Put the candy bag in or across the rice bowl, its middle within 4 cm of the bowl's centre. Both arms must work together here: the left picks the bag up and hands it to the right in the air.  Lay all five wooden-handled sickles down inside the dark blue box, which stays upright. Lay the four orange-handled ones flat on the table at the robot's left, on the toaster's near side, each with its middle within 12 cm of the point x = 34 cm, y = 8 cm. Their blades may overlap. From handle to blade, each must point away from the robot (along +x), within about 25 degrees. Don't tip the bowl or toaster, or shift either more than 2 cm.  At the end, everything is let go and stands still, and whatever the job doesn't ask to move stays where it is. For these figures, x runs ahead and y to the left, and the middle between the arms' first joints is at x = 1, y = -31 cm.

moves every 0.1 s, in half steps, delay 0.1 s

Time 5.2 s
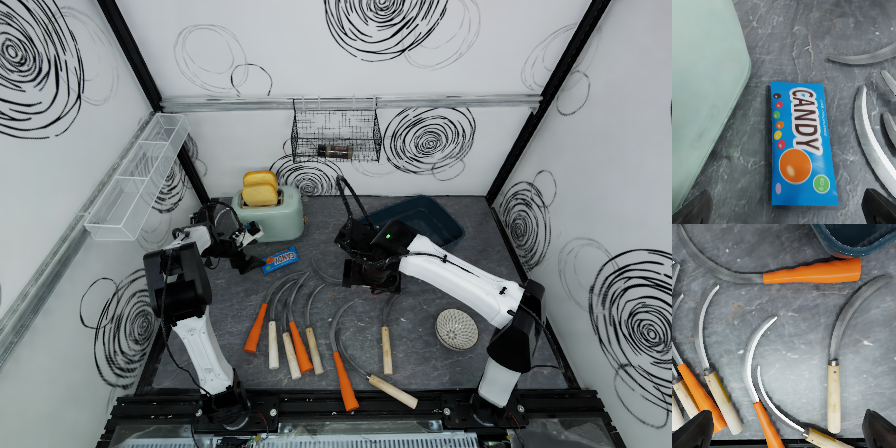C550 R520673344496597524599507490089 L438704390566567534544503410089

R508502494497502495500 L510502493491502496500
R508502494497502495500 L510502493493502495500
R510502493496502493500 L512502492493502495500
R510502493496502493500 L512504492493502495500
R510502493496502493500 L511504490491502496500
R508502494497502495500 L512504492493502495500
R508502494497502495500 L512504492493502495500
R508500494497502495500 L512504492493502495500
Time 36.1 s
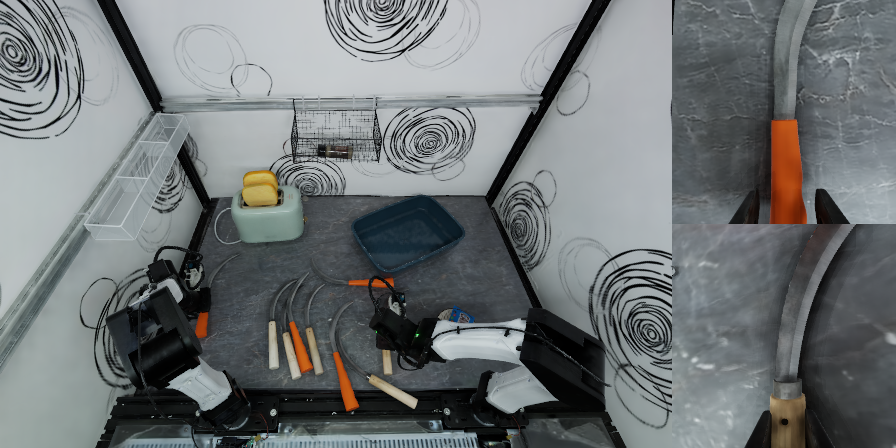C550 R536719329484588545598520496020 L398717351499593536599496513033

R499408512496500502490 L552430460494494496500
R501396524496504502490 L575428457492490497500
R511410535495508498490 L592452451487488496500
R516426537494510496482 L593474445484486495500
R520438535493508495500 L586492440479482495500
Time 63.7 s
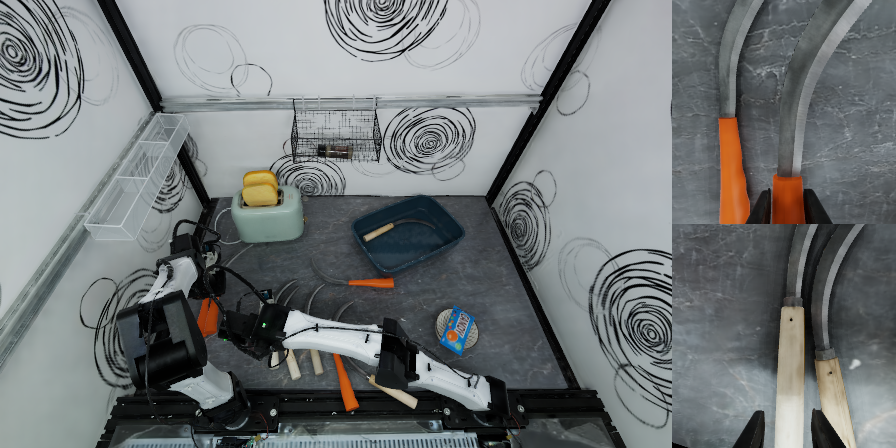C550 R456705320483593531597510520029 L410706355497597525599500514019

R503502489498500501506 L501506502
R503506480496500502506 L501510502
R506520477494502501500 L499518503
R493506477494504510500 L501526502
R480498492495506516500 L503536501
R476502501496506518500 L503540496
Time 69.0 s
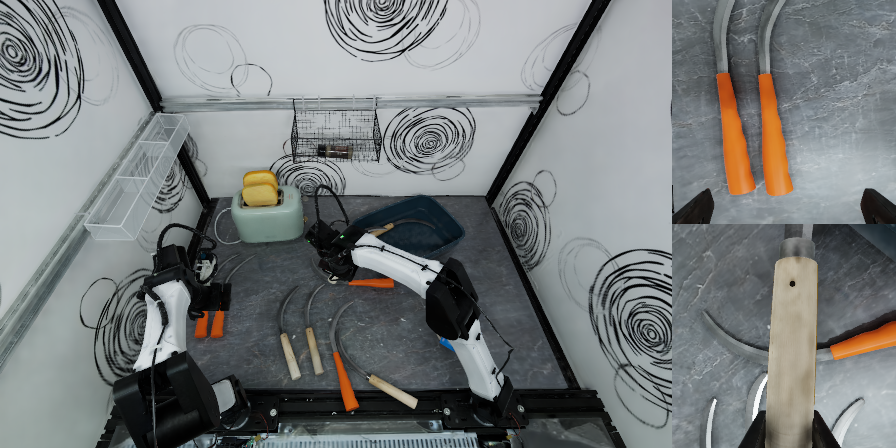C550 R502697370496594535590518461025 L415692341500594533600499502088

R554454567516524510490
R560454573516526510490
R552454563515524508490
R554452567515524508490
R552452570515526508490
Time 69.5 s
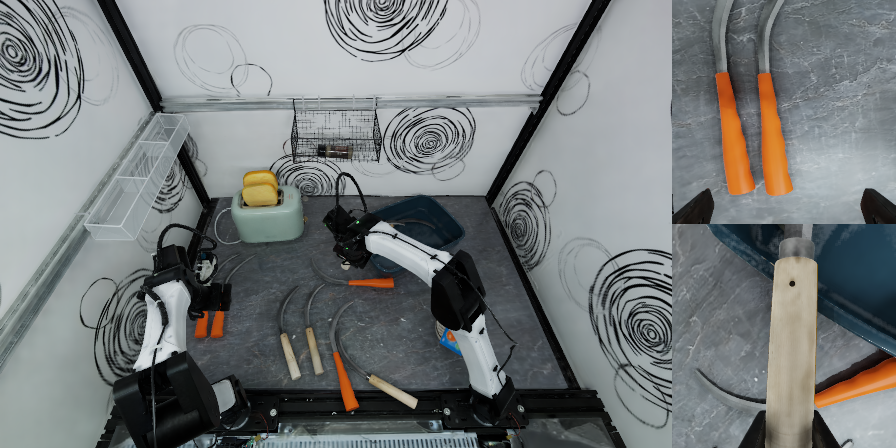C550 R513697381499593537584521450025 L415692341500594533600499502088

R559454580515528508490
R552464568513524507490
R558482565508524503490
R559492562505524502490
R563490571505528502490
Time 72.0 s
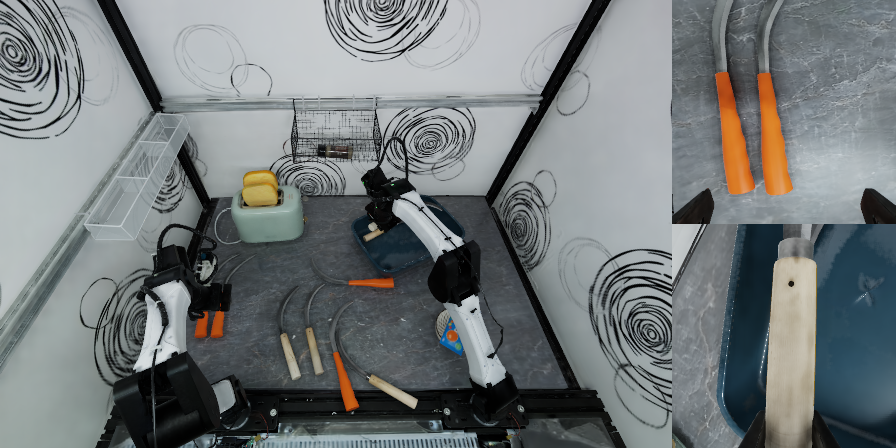C550 R537691411506591542561530426025 L415692341500594533600499502088

R516488510506508499490
R516488510506506499490
R516488510506506499490
R514486511506506499490
R513482512506506499490
R512482510508506498490
R512482510506506499490
R512486510506506499490
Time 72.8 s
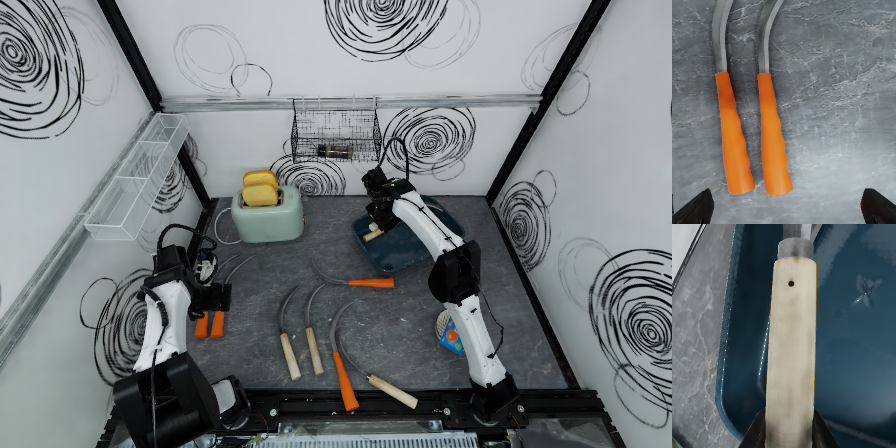C550 R538691411507591542560529426025 L415692341500594533600499502088

R512486510506504499490
R511486508506504499490
R511486508506504499490
R511486508506504499490
R511484508506504499490
R512484510506504499490
R509484509506504499490
R509484509506504499490
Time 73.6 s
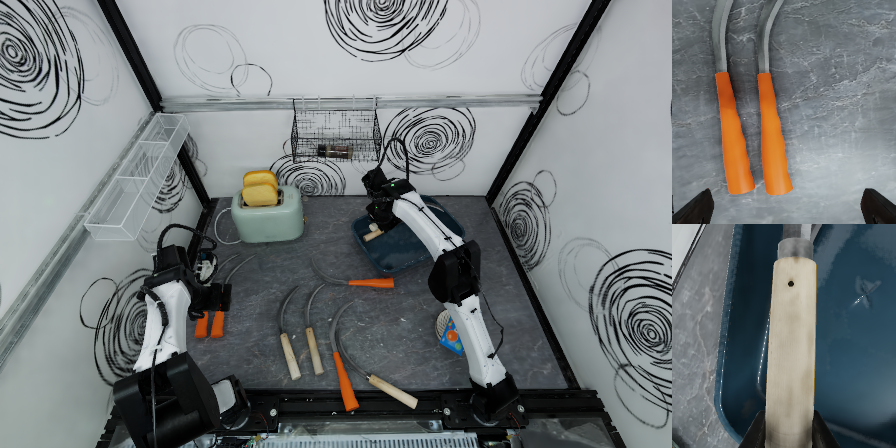C550 R538692411508590542560529426025 L415692341500594533600499502088

R508484507505504502490
R506484508505504502490
R506484508505504502490
R505508504499502498490
R501532502493502495490
R498560501487502493490
R498586496482502491490
R500578491483502493490
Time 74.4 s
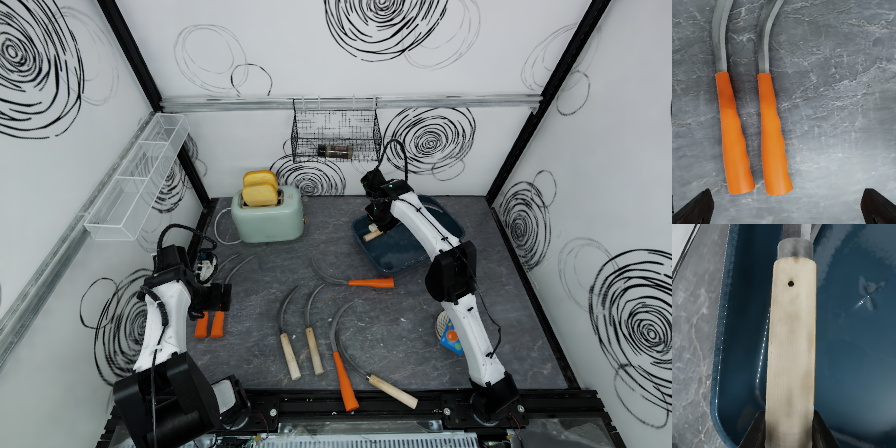C550 R538694413509591541560528425025 L415692341500594533600499502088

R500574491488502495490
R498568496494502496490
R496556500
R496544505497500499490
R495538507495500498490
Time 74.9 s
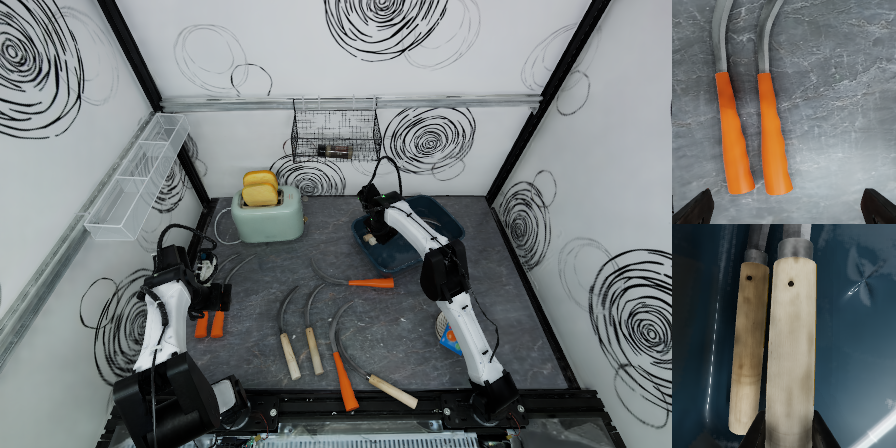C550 R539710410513594531561517422025 L415692341500594533600499502088

R496538505495500498490
R497534499
R498524492
R497518495
R496508497500500500514
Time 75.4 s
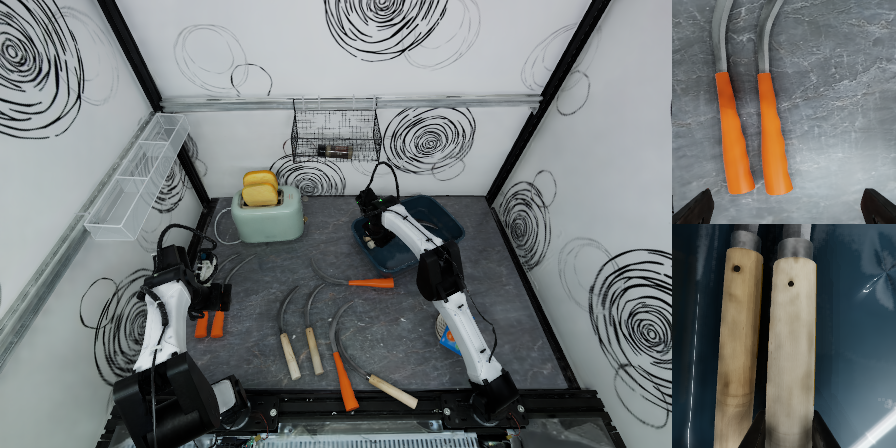C550 R538717411514595529561515422025 L415692341500594533600499502088

R496504500500500500509
R496502497500500500508
hold
hold
hold
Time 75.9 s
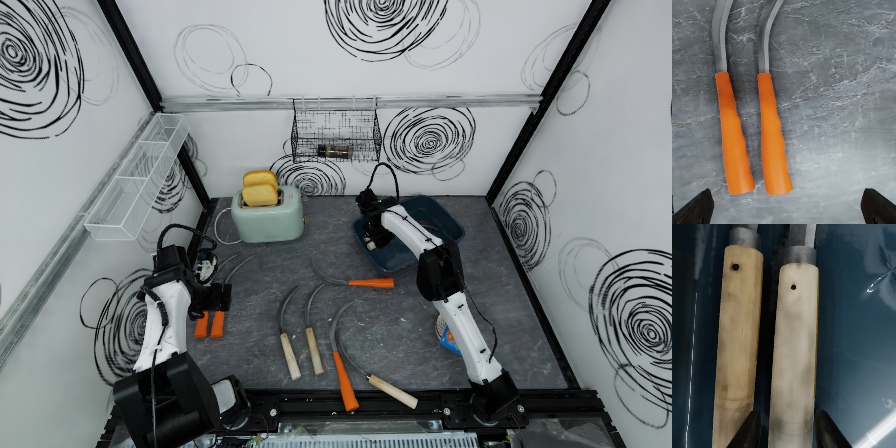C550 R538717412514594530561515422034 L415692341500594533600499502088

R500502496
R500486496501500502500
R497470495504500503500
R494436483509496504500
R489396474514492506500
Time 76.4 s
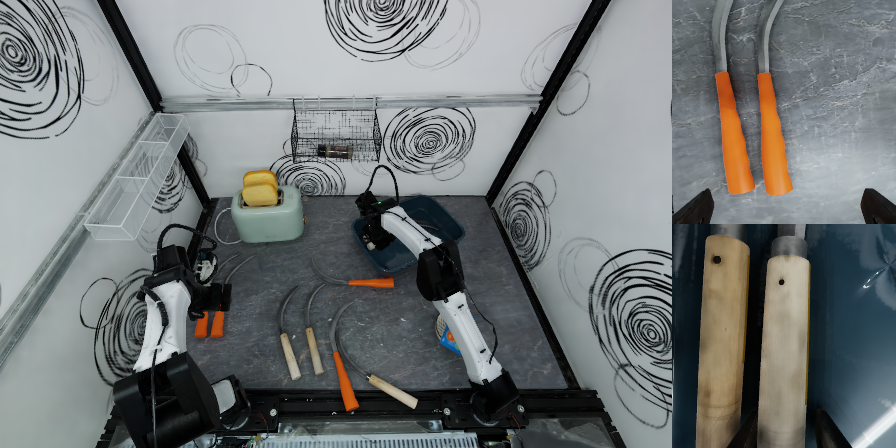C550 R539720411515595528561514422034 L415692341500594533600499502088

R484368452517478507500
R477354442519464506500
R478370426516452505500
R475392421513444504500
R478430417510442502500
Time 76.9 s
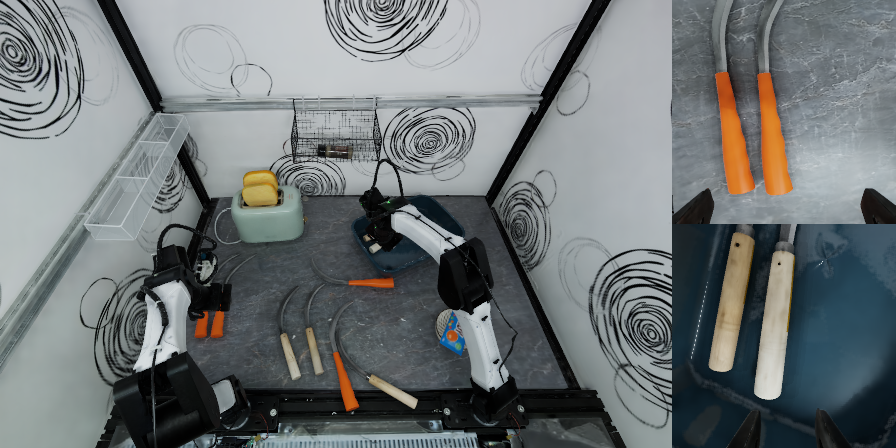C550 R539701397510593534572517433034 L415692341500594533600499502088

R476452418507442501500
R475468443507454501500
R474472446508454503500
R476476440508452503500
R481478445506458504500
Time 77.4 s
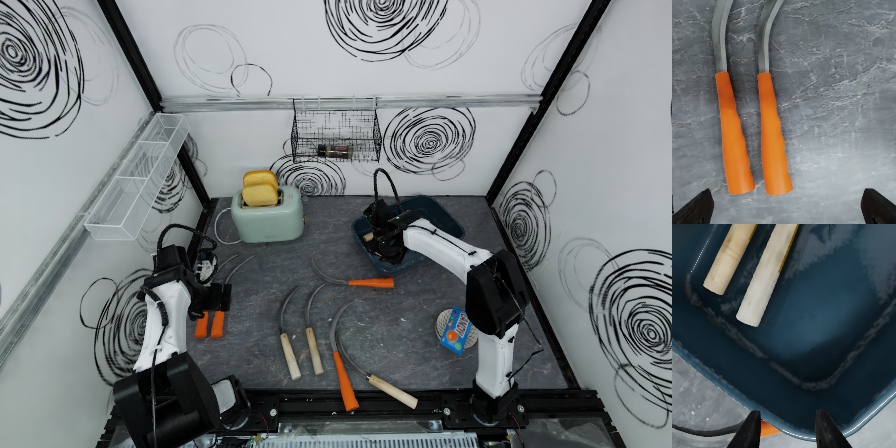C550 R538696381503593536589514456034 L415692341500594533600499502088

R476470440507456505500
R473470438508454507500
R478476444507460505500
R477476438506456504500
R476478436507452505500
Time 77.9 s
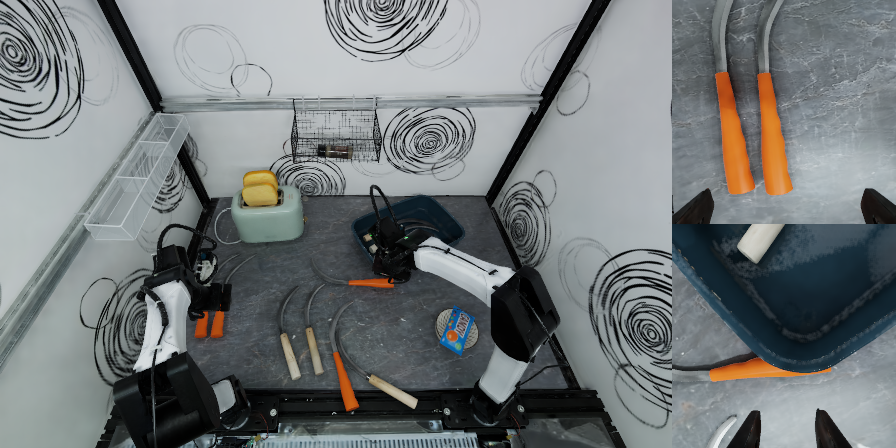C550 R537695367495593536597513479034 L415692341500594533600499502088

R481482440505458504500
R478478435505456504500
R477478433506454504500
R480484438505460504500
R481482431505456504500
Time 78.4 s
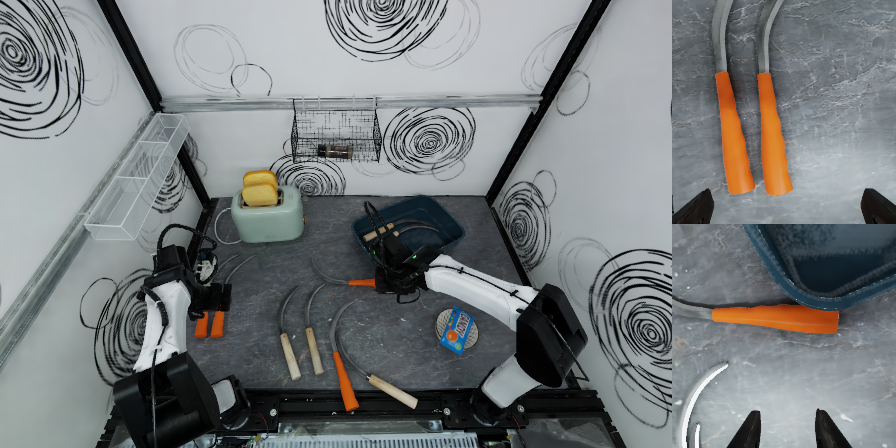C550 R536695353488593534599511504034 L415692341500594533600499502088

R481482429505454504500
R483486437504460503500
R481484431504458503500
R484488425501454502500
R487492430501460502500
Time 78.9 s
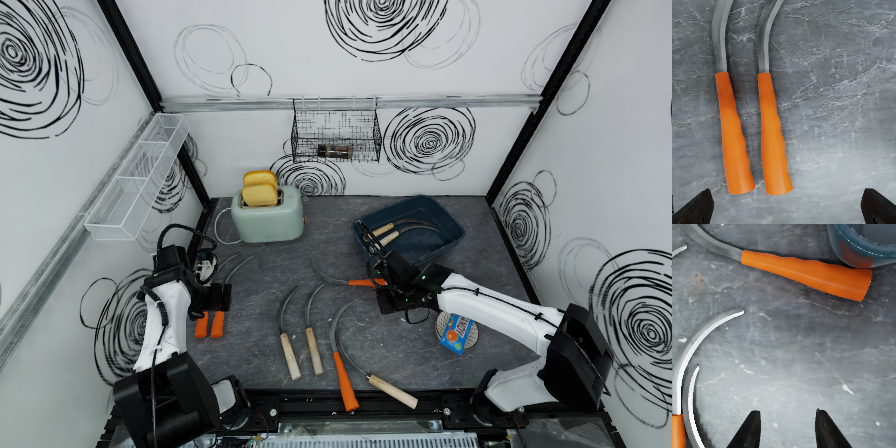C550 R534694341481593532596510528034 L415692341500594533600499502088

R489490425501458502504
R489490420500456500500
R490492429498460501500
R492494423497458499500
R494498418497456499500
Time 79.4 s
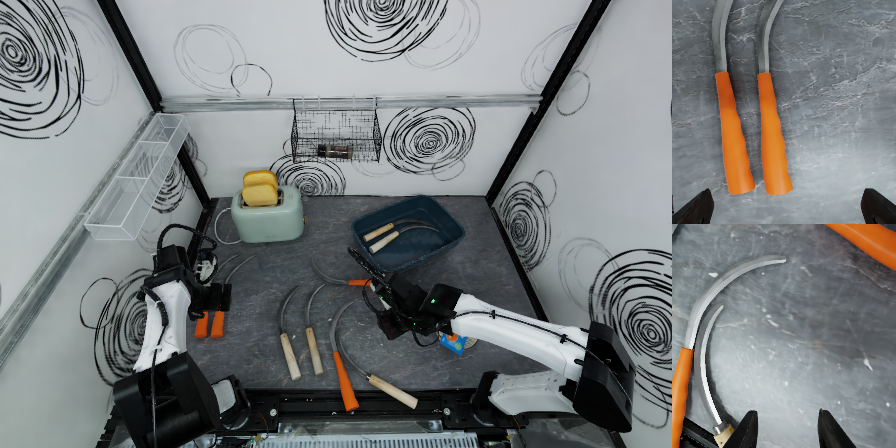C550 R532693327475593528586508551037 L415692341500594533600499502088

R496500426497462499500
R496502421497460499500
R494504418499458498500
R494506427499462498500
R496508426497462499500
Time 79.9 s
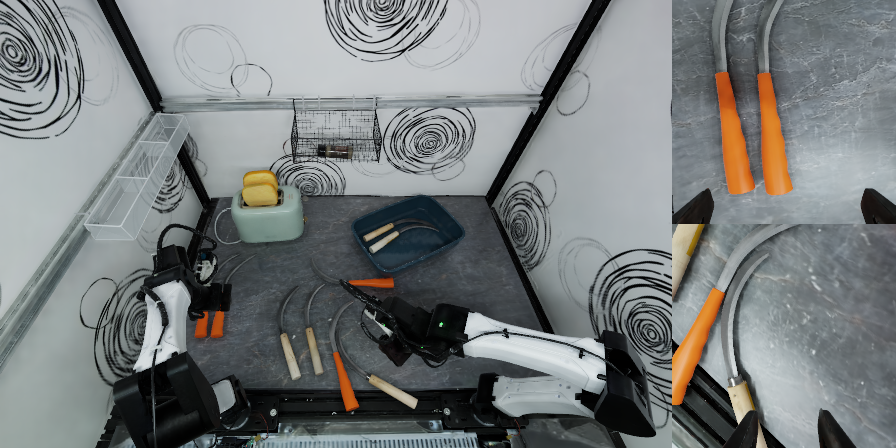C550 R531695312471593521570505571037 L415692341500594533600499502088

R497508432498464501500
R498508434498466501500
R495514446498472501500
R494520462498480501500
R494524471497484504500
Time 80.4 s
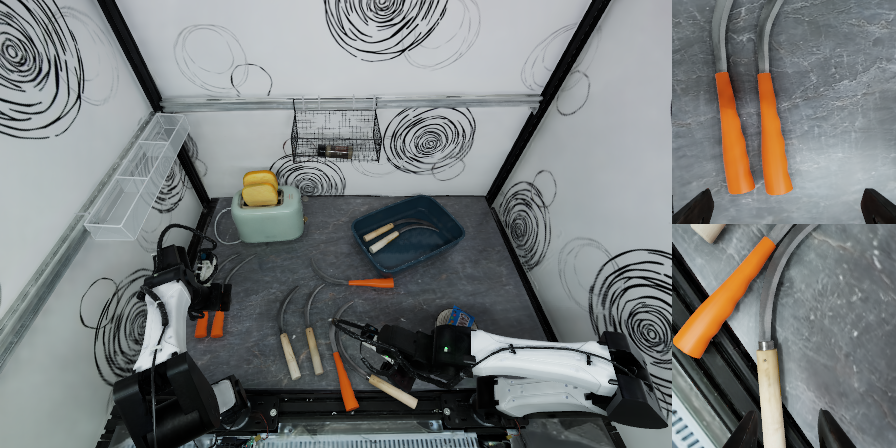C550 R531698300471594515555503583037 L415692341500594533600499502088

R491520478498486505500
R486512482498488505500
R484508486499490507500
R486510489499494507500
R489516492498494505500
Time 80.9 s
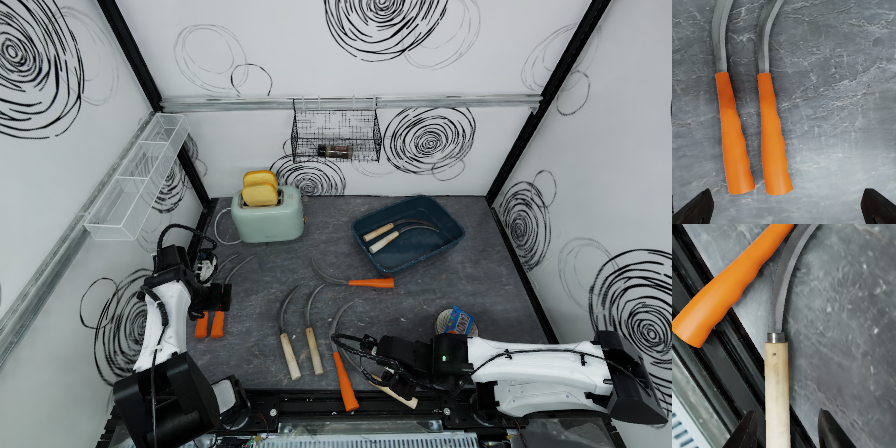C550 R532702297470594514551503586037 L415692341500594533600499502088

R490516494497496504500
R488512495498496505500
R488506495498496505500
R490502494498496505500
R490498494497496504500
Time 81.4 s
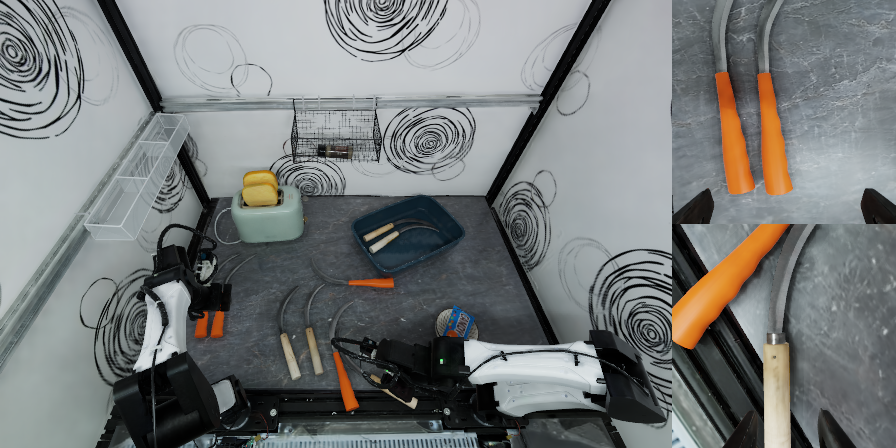C550 R532705297470594514550503586037 L416692341500594533600499502088

R492498493497496504500
R493498495497496504500
R493498495497496504500
R492498493497496504500
R492498493497496504500
R493498495497496504500
R493498495497496504500
R492498493497496504500
R494498492497496504500
R493498495497496504500
R493498495
R492498493497496504500
R494498492497496504500
R493498495
R495498494
R495498494
R494498492
R495498494497496504500
R495498494
R495498494
R493498495
R493498495
R489516492496496502500
R487532491495496498500
R483554493494498496500
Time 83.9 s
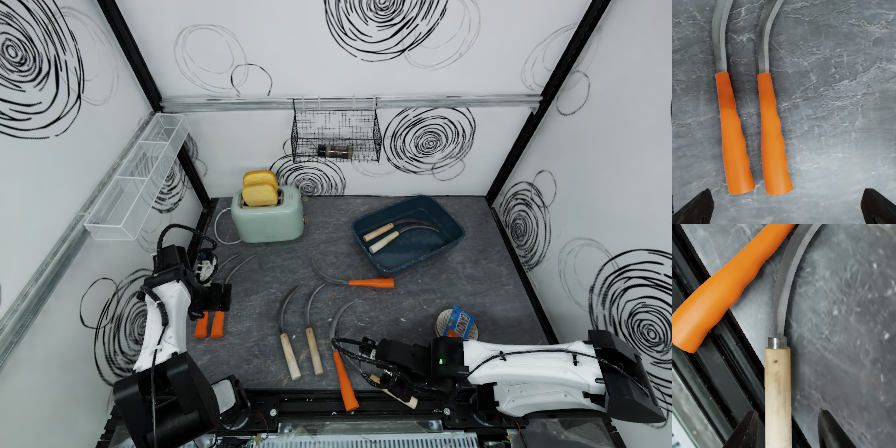C550 R531706297470594514550503587037 L416692341500594533600499502088

R475562495492498497500
R471550497495498503500
R470534498496498509500
R470518499497498511500
R475512499498498510500
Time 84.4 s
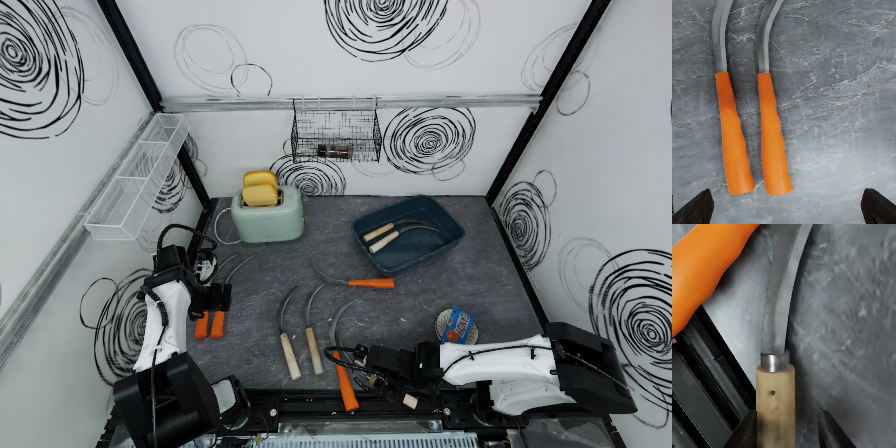C550 R530718297475596512550503587037 L416692341500594533600499502088

R480512497496498506500
R485510497497498504500
R489510497 L514500493
R489510497 L529502487500498500500
R491508496 L553504475500496500500
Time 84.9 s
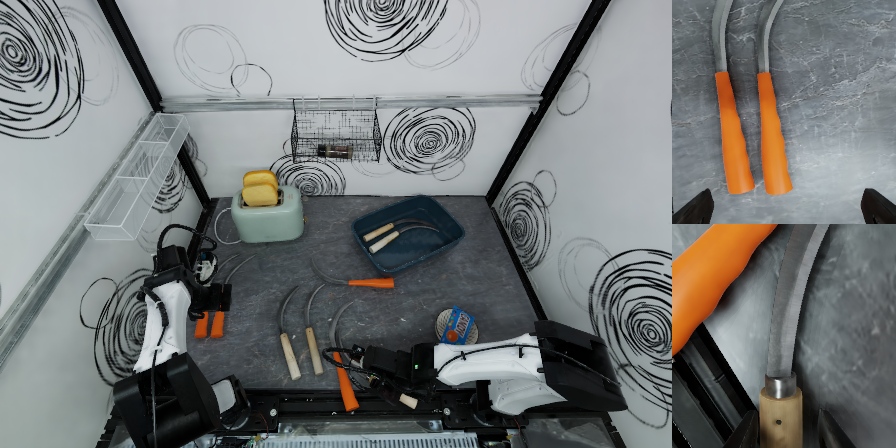C550 R527720298473595512550503587037 L416692341500594533600499502088

R493506495 L571506468500492500500
R495506494 L568506465498490501500
R495504496497498504463 L567508464498486501500
R495504496496498502463 L565508465496482500500
R497504495496498502479 L569510460496480500500
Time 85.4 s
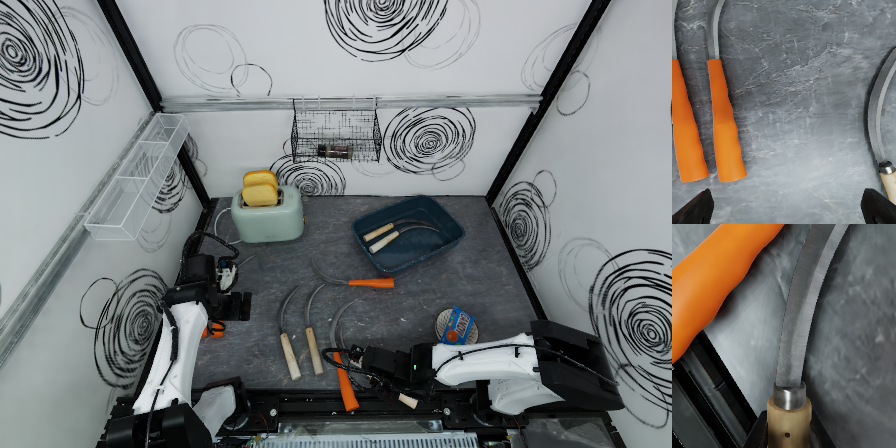C550 R526720298472595512550504587022 L431692335502593536600498500088

R497504495496498502479 L543508469496480502500
R497496495496498502479 L540508468496478502491
R499488494 L544508468496478505491
R499482494 L562510464496480505494
R499482494 L540508473497480504500
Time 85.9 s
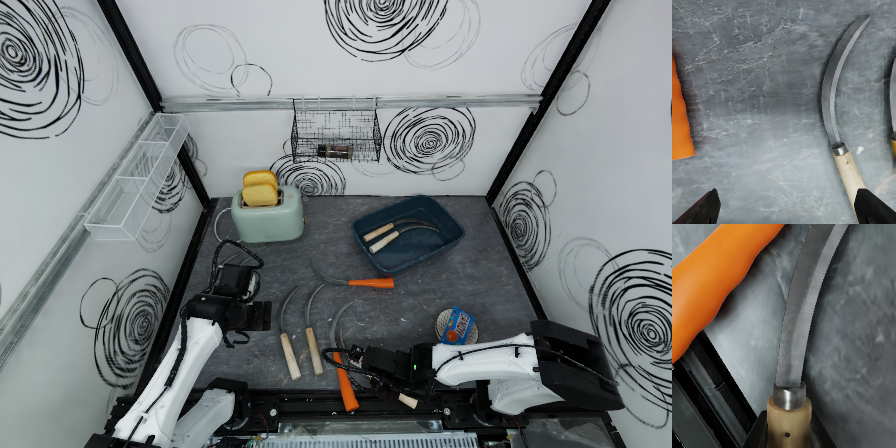C550 R527720298472595512550504587022 L446693329502594534600497501080

R495464496 L534508474500474504484
R494446496 L537506472501472506484
R490430498 L559506465501478506491
R488442499 L536506477501476506500
R498448510497504504490 L534504483503474505485
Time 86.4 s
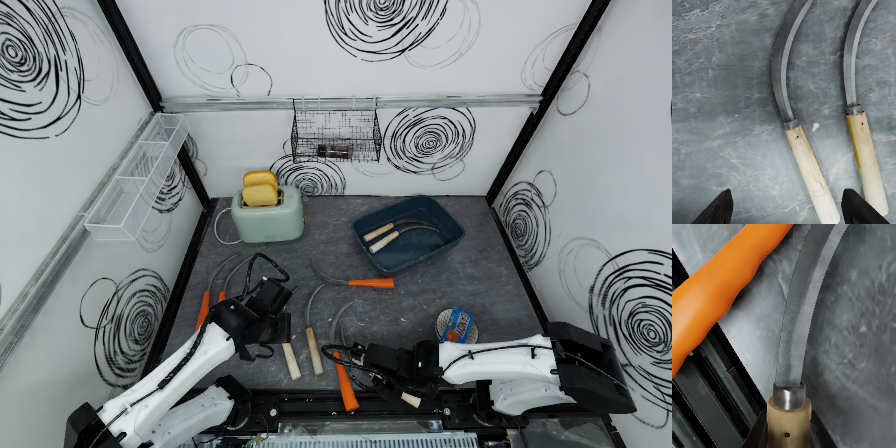C550 R527714298471595512549504587022 L460694321502595532600497503064

R507454519496510500490 L542498485505474504485
R507444528496514502490 L563494479506478504491
R499448521498510505490 L546488490508478503500
R502454530498514505490 L546488492510476502489
R508458543498522505490 L551490490510478502490
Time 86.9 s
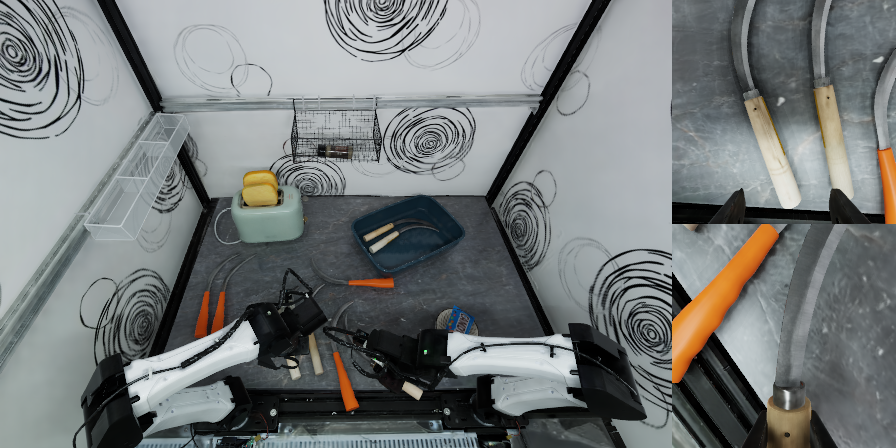C550 R528707302472595514555504583022 L472697315499596529600499509047

R509454558499528507490 L567492482510482502495
R501458542499520507490 L550492488510484502500
R502456544500522509490 L549490491510482502500
R503458550500524509490 L557490489510482502500
R508454563500532509490 L573492481511484503500
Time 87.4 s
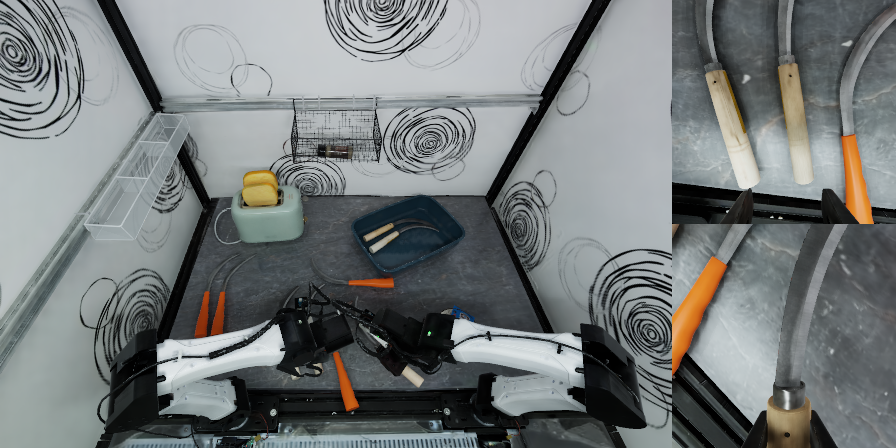C550 R531703310474595518566504575022 L482697311497596529599498515040

R502458548500524509490 L550494488509486504500
R500458549500524509490 L546498488509484504500
R506460555502528508490 L551498485509486504500
R509458565502532508490 L564502481509488504500
R510460576502536508490 L556516482509490504500
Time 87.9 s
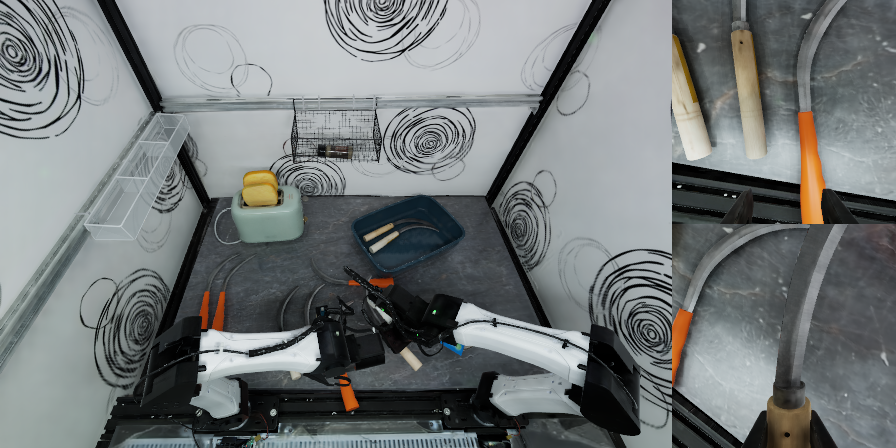C550 R533697323475594524579506560022 L498698305496596529598498520040

R513464583501540506490 L541530488509488504500
R511470573501534506490 L527530495509490504500
R511476575502536508490 L519528502510492502500
R513480579502538508490 L514524506509496500500
R510482571504534507490 L509520509509498500500
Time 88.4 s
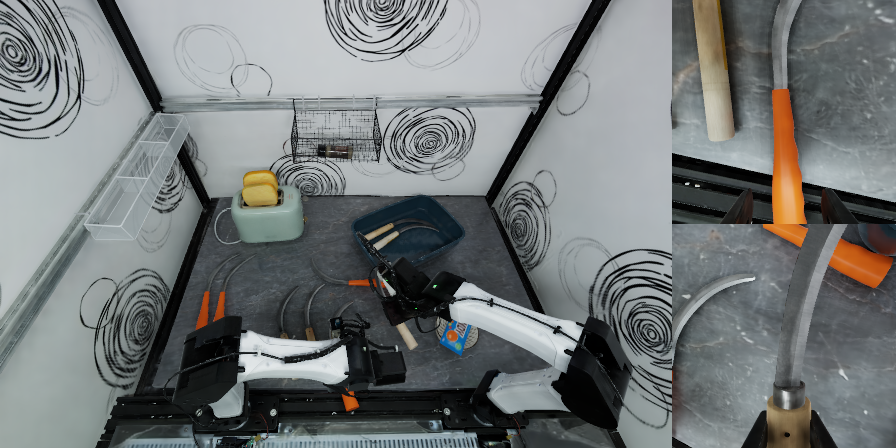C550 R537694337479593529591508540022 L505703301494595529597499524040

R507482580506538508490 L500518509509498504500
R506482587507540510490 L493514508508498507500
R506480582507536510490 L490510507508500507500
R507480588508538512490 L490508507509500509500
R508478590508540512490 L488508506509500509500
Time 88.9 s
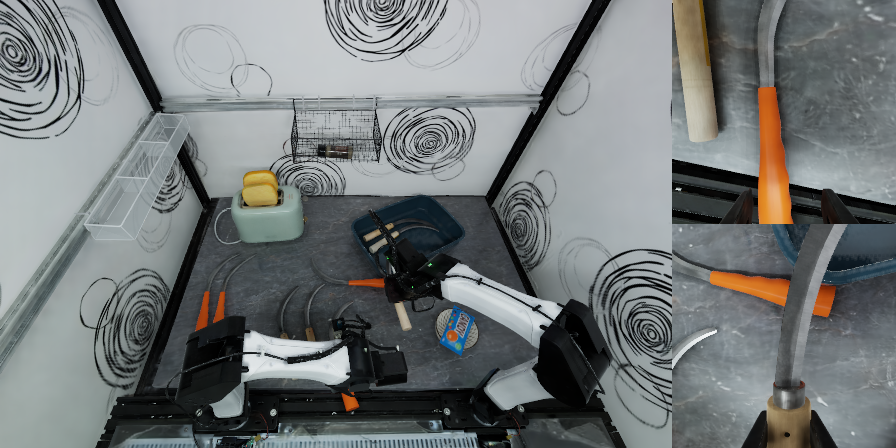C550 R541694350485593533598509518022 L507705301496596529597496525040

R506480582509536509490 L488506506509500509500
R509480588509538509490 L488506506509500509500
R511482591509542509490 L488506508509500509500
R510480585509538509490 L488506508509500509500
R513482588509540509490 L488506506509500509500
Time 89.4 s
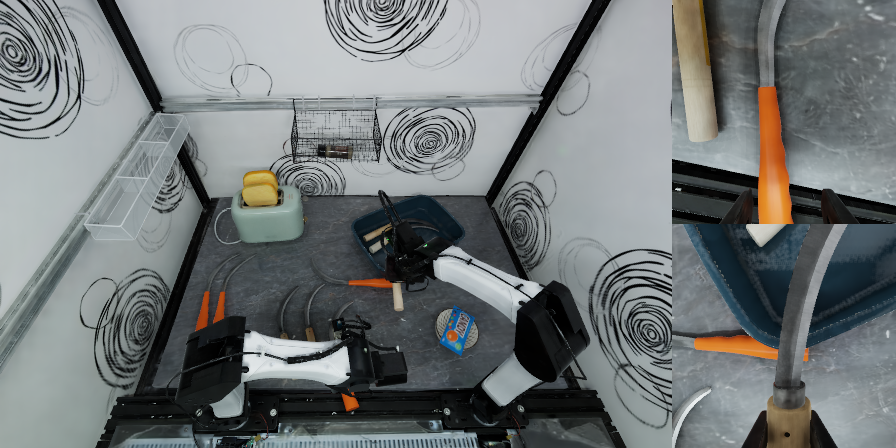C550 R543694365490592537599512496022 L507705301496596529597496525040

R516482588509542509490 L488506506509500509500
R514482580508538507490 L488506508509500509500
R518484583505540506490 L488506508509500509500
R520486584505542506490 L488506508509500509500
R519486576505538506490 L488506508509500509500
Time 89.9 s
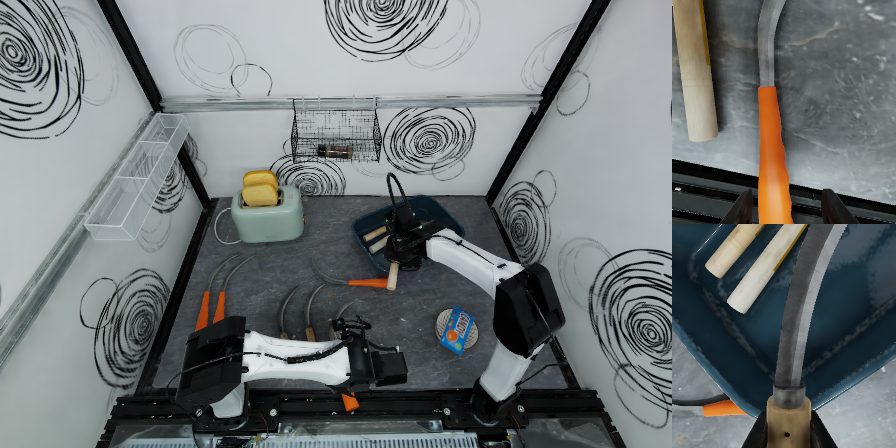C550 R546693379496591541595516474022 L507705301496596529597496525040

R526488577505542504490 L488506508509500509500
R527488578503544505490 L488506506506500508500
R523488571503538505490 L488504504504500507500
R526492572502540504490 L490502503503500505500
R529494566499542503490 L492502502
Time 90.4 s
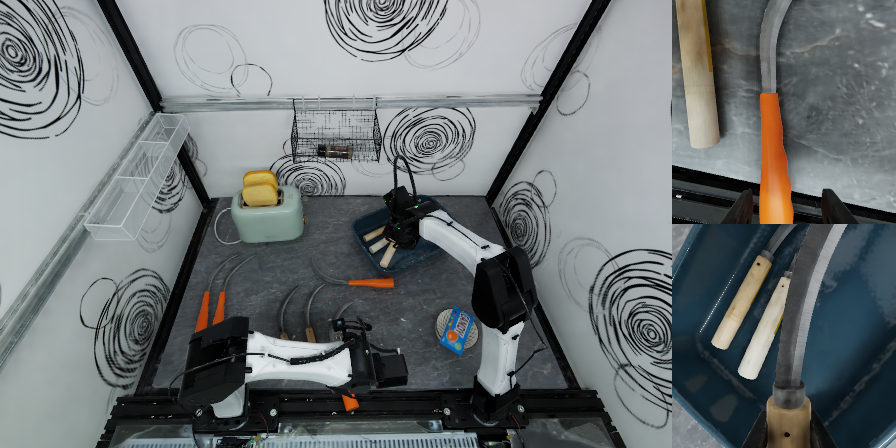C550 R548692395503590544586520453022 L506705302495595532597497525040

R525492566502540504490 L491502500
R526494556501536502490 L493502499
R528496542498532501490 L493502499
R524496537500528500490 L493502499
R523498531500524500490 L493502499
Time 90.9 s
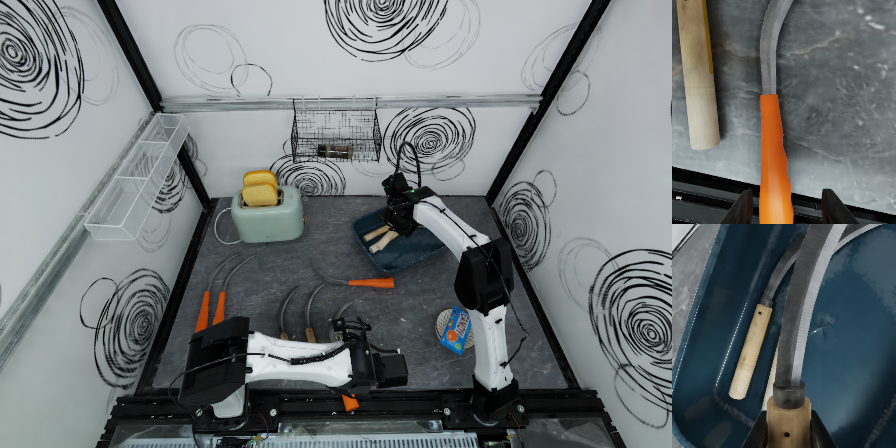C550 R551691407509590544574523437022 L506705302494594533597497525040

R522500525497520499490 L493500499
R519498520499518498490 L493500499
R518498518499516498490 L493500499
R519500515499516498490 L496500500
R517500520500514500490 L496500500
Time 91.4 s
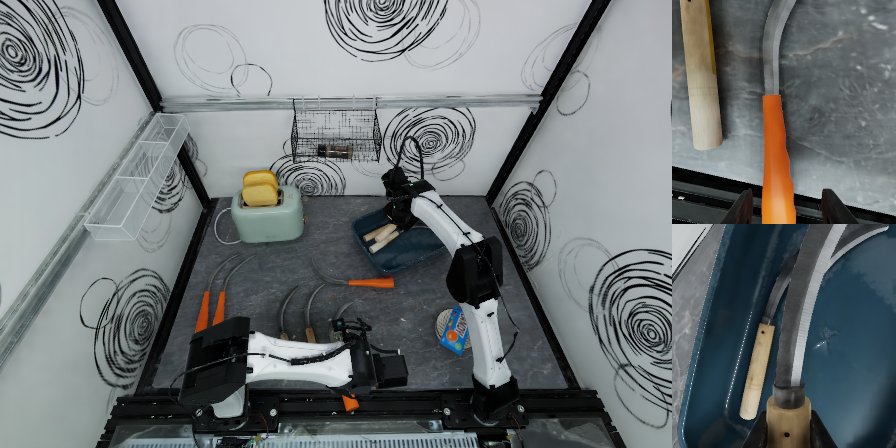C550 R552691412512590542568524431022 L506706302494594533597498525040

R519500520500514500490 L496500500
R518502513499512498490
R515500508499510498490
R513500504498506496490
R511500503501506497490
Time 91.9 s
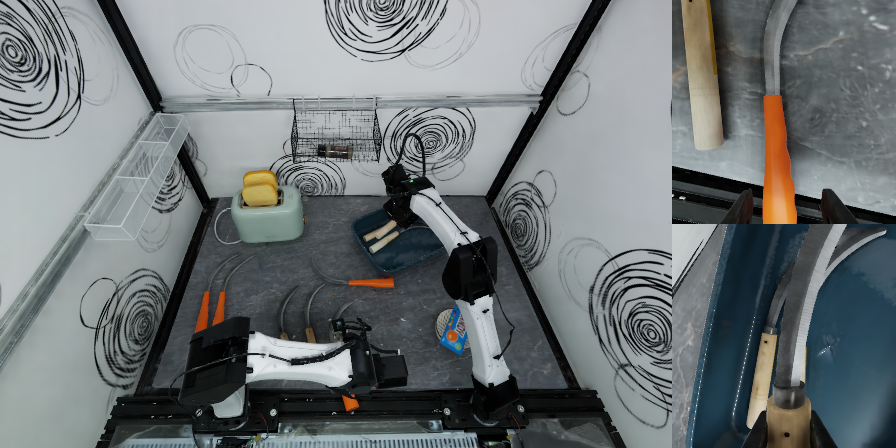C550 R553691414513590542564524427022 L506706302493594533597498525040

R512500505
R512502505
R512502505
R511502503
R509502504
R509502504
R509502504
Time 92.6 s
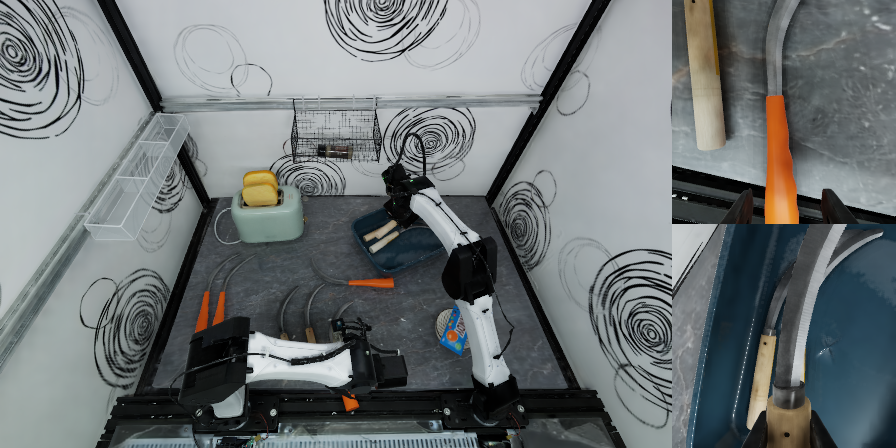C550 R553690414514590542564524427022 L505706302493594533597499525040

R509502504
R509502504
R506502504
R504502503
hold
hold
